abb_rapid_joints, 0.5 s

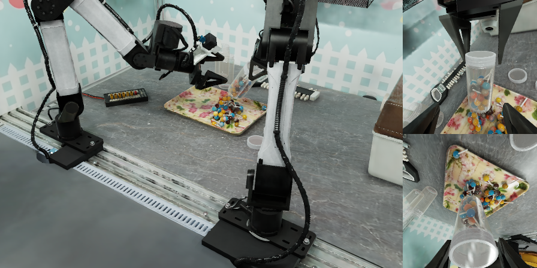R joints 23 114 106 -65 -27 93, 383 -66 179, 7 51 -86, -91 -32 -27, 55. L joints -39 88 36 36 4 30, 341 22 172, 71 -65 -28, -69 -56 -46, 79. Camera -550 -517 629, 69 47 -55, 56 -83 0
T_ROB_R: MoveAbsJ [22.7,114.2,105.6,-64.7,-27.0,92.7], vmax, fine, tool0;
T_ROB_R: g_MoveTo 55.2;
T_ROB_L: MoveAbsJ [-38.9,87.8,36.5,35.7,4.1,30.5], vmax, fine, tool0;
T_ROB_L: g_MoveTo 78.8;

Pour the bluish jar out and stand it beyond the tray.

T_ROB_R: MoveAbsJ [21.2,114.5,104.8,-59.5,-31.8,99.9], vmax, fine, tool0;
T_ROB_R: g_MoveTo 39.8;
T_ROB_L: MoveAbsJ [-42.5,94.6,42.2,33.8,-6.0,32.5], vmax, fine, tool0;
T_ROB_L: g_MoveTo 79.6;
